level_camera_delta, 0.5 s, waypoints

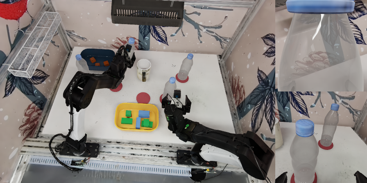R 211 766 446, 22 20 96, 97 -15 -19, 90. L -51 741 742, 24 7 97, 93 26 -25, 63. Camera 946, 1 85 53, 100 -1 0

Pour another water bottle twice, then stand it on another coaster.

R500500500500500500501 L502501500501500499458
